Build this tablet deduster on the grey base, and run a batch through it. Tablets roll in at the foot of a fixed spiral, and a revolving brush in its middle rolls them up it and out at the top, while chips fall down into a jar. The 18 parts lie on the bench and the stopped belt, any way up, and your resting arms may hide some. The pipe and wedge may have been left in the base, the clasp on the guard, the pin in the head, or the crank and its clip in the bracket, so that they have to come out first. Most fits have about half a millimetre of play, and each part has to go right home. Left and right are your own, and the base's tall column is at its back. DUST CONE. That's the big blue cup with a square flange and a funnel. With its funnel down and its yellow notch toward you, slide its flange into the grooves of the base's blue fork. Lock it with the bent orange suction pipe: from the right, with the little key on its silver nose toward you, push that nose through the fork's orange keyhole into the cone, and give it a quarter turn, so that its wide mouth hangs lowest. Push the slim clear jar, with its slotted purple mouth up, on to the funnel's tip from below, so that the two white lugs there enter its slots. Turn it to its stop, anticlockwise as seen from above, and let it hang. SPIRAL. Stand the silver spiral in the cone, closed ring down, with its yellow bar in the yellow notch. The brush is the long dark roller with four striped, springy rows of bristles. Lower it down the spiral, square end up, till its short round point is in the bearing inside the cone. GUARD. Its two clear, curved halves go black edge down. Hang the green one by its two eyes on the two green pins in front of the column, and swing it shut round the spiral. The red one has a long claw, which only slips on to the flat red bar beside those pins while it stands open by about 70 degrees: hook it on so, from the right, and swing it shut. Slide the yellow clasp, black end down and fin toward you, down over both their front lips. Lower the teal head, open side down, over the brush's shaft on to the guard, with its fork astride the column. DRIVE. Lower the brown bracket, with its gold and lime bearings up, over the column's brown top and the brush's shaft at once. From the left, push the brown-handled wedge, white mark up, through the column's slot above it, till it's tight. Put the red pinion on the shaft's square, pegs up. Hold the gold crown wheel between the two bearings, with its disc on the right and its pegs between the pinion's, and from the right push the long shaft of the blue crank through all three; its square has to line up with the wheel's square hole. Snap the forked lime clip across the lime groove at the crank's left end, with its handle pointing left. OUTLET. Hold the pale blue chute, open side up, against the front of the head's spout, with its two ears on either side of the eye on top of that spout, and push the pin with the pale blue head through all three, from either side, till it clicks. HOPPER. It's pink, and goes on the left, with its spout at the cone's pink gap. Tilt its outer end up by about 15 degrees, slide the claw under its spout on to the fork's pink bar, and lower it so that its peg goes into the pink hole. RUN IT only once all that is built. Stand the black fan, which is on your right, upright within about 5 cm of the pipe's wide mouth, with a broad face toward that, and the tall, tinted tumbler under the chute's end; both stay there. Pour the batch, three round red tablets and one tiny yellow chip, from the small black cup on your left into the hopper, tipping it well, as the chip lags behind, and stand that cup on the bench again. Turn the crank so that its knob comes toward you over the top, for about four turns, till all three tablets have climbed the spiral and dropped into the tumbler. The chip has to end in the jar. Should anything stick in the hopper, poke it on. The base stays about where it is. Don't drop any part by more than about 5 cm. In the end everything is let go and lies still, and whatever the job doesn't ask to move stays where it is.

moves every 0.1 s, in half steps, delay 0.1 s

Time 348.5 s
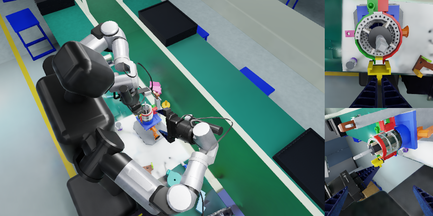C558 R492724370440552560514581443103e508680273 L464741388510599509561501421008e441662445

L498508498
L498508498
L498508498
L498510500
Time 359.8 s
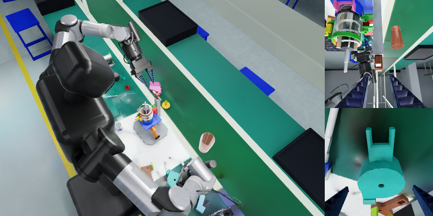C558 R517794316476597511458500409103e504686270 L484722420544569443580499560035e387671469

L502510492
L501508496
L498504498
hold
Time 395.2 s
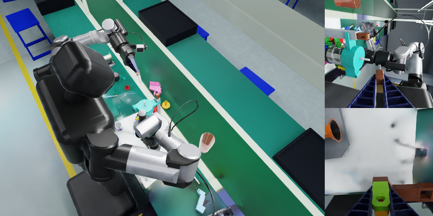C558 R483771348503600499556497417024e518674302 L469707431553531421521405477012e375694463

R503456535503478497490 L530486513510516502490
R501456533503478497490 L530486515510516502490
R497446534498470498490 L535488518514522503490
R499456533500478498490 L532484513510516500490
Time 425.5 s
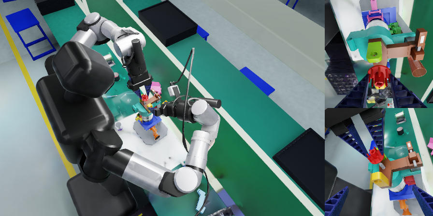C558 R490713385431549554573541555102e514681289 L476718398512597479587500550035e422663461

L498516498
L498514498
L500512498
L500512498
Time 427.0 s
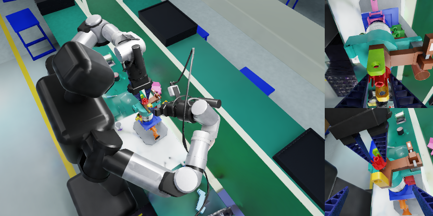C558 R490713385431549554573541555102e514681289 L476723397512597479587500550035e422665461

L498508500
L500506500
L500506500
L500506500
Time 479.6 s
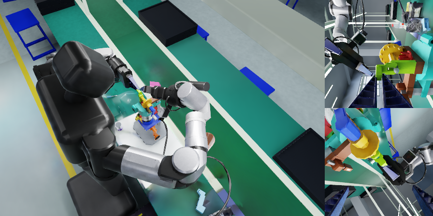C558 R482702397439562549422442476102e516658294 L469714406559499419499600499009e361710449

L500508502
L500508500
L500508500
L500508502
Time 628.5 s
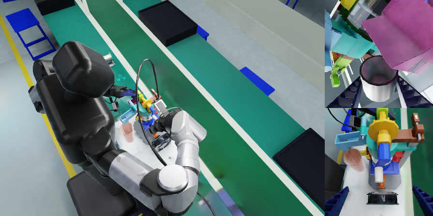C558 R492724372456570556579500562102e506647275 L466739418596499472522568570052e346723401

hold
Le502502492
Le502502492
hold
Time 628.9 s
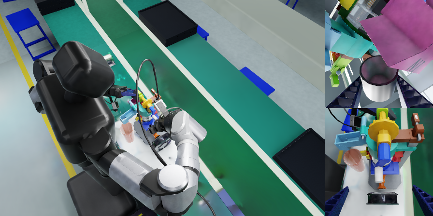C558 R492724372456570556579500562102e506647275 L466739419596499471522568570052e346723401

hold
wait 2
L503502505488500510490
L507502508475500519490
L507500506473500523490e487488522
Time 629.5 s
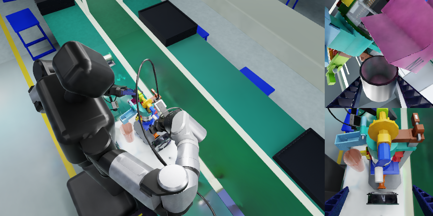C558 R492724372456570556579500562102e506647275 L466739420596503472516575564052e344722403

L505498503473500521490e488488526
L507496508473500521490
L507502504473502523490
L507500504473502521490
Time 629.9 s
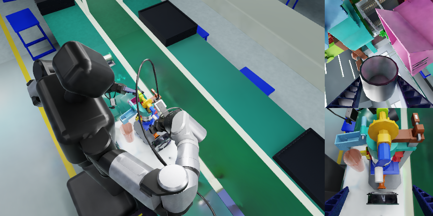C558 R492724372456570556579500562102e506647275 L467740422594514470500590543052e341718413

L505500503473502521490
L505500503473502521490
L507500504473500521490
L507500504473500521490
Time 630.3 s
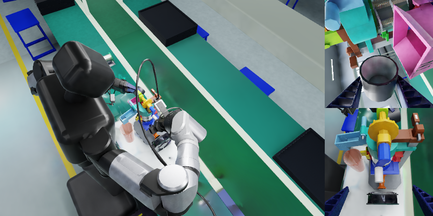C558 R492724372456570556579500562102e506647275 L468740423592522466485596523052e341711426

L506500501473502521490
L504500501473502521490
L503500503473502523490
L503500503473502523490
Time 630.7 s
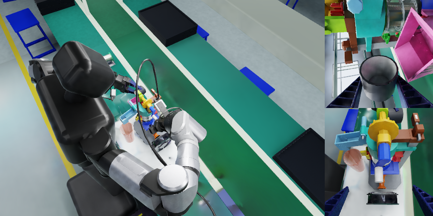C558 R492724372456570556579500562102e506647275 L469740424588528461471596505052e342705436

L505502503473500521490e519476543
L503504503473500523490e521480537
L502502502473502523490
L501502504473500521490
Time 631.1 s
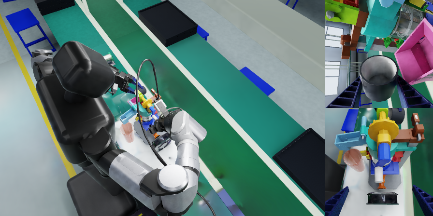C558 R492724372456570556579500562102e506647275 L470740424582533453455587483052e347699446

L501504504473500523490
L502504502471500522490
L503502503473500523490
L501502506473500521490
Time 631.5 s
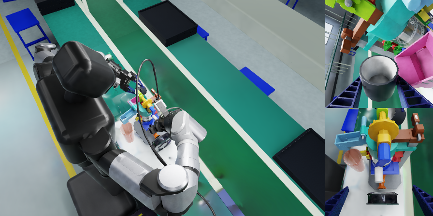C558 R492724372456570556579500562102e506647275 L470740424577535447443575467052e351696451

L499500512473498519490
L496498528472490514490
L493496540473486511490
L488496557474478507490
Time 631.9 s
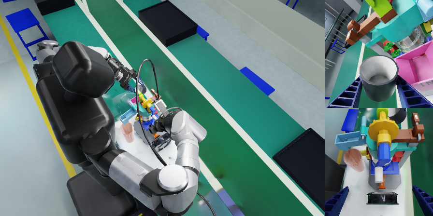C558 R492724372456570556579500562102e506647275 L469739430577531445439559447052e351696452

L485494566475474503490
L477506569478470499490
L473514568482468498490
L464528562484468500490
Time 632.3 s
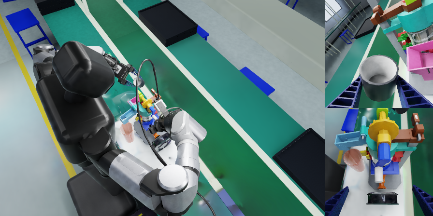C558 R492724372456570556579500562102e506647275 L464740443588523458452549427052e346699445

L463534557486468499490
L473528537490478500490
L473528537492480500490
L467532546490474498490
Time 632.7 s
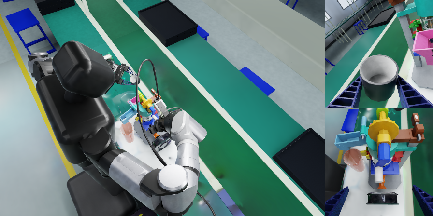C558 R492724372456570556579500562102e506647275 L459745450593520470464545418052e341703438

L470532536492478500490
L471530537492478500490
L467534548490472498490
L470532536490476500490
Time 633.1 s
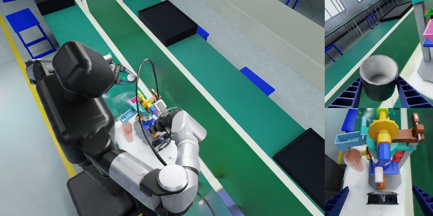C558 R492724372456570556579500562102e506647275 L453752458597517486480539410052e339707430

L470530536490478500490
L465534546490472498490
L470530536492478500490
L471530537490478500490
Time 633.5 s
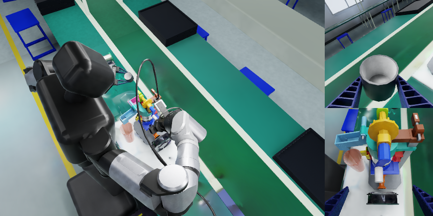C558 R492724372456570556579500562102e506647275 L446758467599516502497532405052e338711422

L465534548488472497490
L470532534492478500490
L470530536492478500490
L465534546490472498490
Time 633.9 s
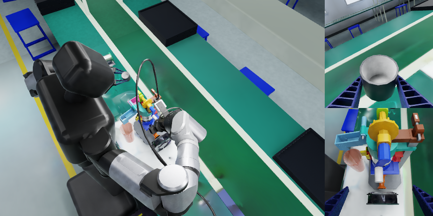C558 R492724372456570556579500562102e506647275 L441763473598516516511526404052e339714417

L470530536492478498490
L471528537492478498490
L465534546490472498490
L472530535492478500490
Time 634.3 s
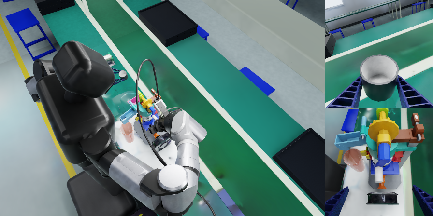C558 R492724372456570556579500562102e506647275 L434770482593516533529520406052e341717413

L472528535492478500490
L465534546488472497490
L472530535490478498490
L472528535492478498490
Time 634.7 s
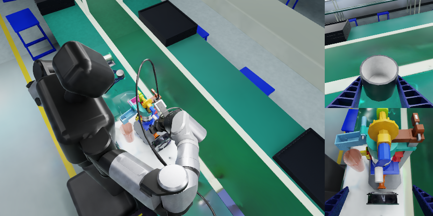C558 R492724372456570556579500562102e506647275 L427777490586518547546513412052e344721409

L465534546488474497490
L472530535490480498490
L472528535492478498490
L464536543490472500490
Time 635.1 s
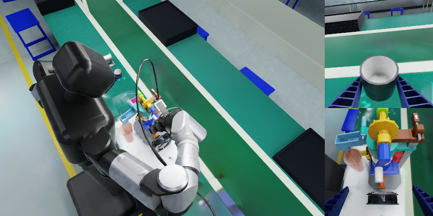C558 R492724372456570556579500562102e506647275 L421783498577521560560507420052e347724408

L472528535492478500490
L474530533492480498490
L472538535491476496490
L475534529492480498490
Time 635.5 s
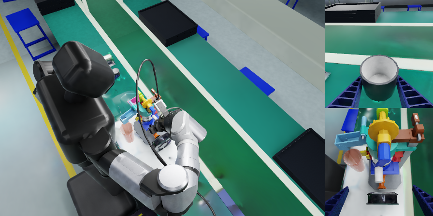C558 R492724372456570556579500562102e506647275 L416789504568524569571502430052e351727407

L488532516496490499490
L494534507
L498534502
L498528502
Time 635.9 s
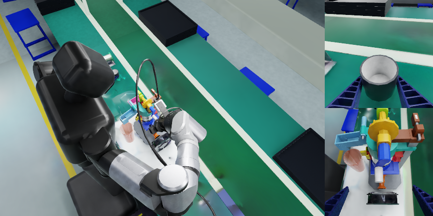C558 R492724372456570556579500562102e506647275 L414795506565525572574501432052e356730409

L500522502
L500518502
L500514502498498500490
L500512500
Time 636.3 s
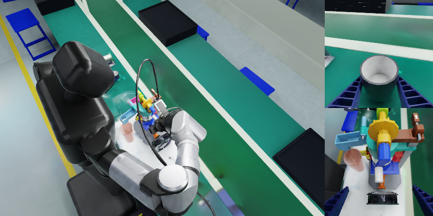C558 R492724372456570556579500562102e506647275 L414799507565525572574501433052e359731411

L500512500
L500514500
L500512502
L500506502
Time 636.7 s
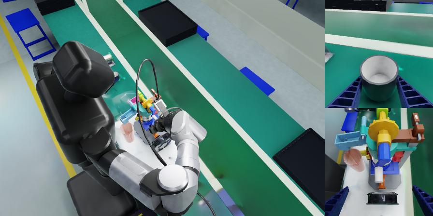C558 R492724372456570556579500562102e506647275 L413801507565526572574500433052e361732412

hold
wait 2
L500500500
L500504500
L500506500
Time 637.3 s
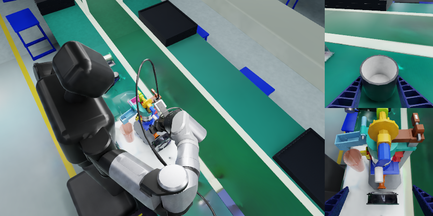C558 R492724372456570556579500562102e506647275 L413802507565526572574500433052e362732412

L500506500
L500506500
L500506500
L500504500
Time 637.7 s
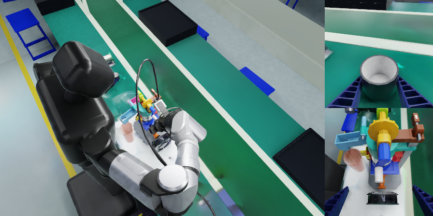C558 R492724372456570556579500562102e506647275 L414803507565525572574500433052e363732413

L498504500
L498504498
L498504498
L498504498
L498504498
hold
L500500500
hold
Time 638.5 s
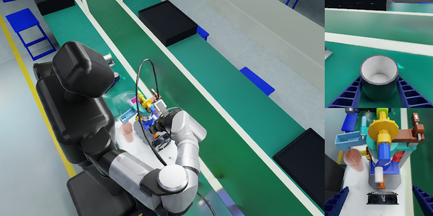C558 R492724372456570556579500562102e506647275 L414803507565525572574500433052e363732413

hold
hold
hold
L502500498500500500514
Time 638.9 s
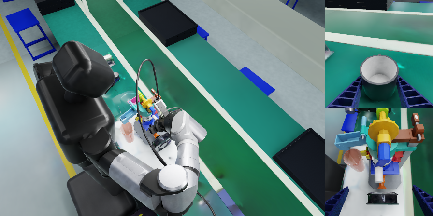C558 R492724372456570556579500562102e506647275 L413803507564526572575500433053e363732413

L502500498500500500512
L502498498500502498509
hold
hold
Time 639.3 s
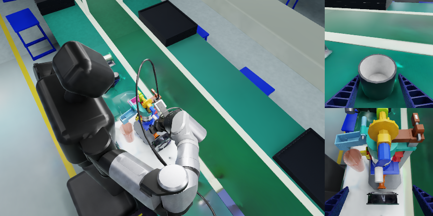C558 R492724372456570556579500562102e506647275 L414803506565525572574500433063e363732413

hold
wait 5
L488496489
L478492477
L465490462500498500540
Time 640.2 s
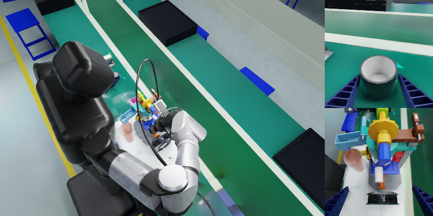C558 R492724372456570556579500562102e506647275 L411801504565525572574500433070e359731410

L463488455500500500540
L474478443495504497526
L492470435489508494507
L501476449491508496500
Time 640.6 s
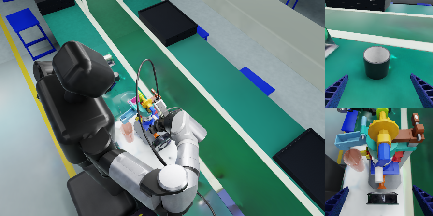C558 R492724372456570556579500562102e506647275 L406797493568526569572494431102e351727401

L509476451491508494500
L517468442488510491500
L518466434484512490500e449458483
L513476460491508494500e464470494
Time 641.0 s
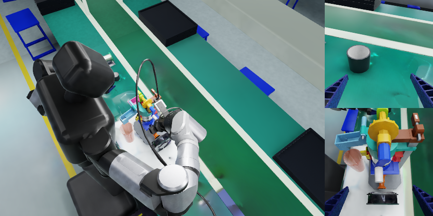C558 R492724372456570556579500562102e506647275 L409791483573528562567484428102e343721396

L516480454489510495500
L519474443483510492500
L518470434481512492500
L523472433481512494500
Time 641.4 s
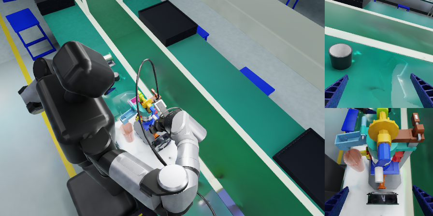C558 R492724372456570556579500562102e506647275 L413786472579531553561472426102e336713395

L525472434479510495500
L523476442480508496500
L523480440478508499500
L527482434473510502500
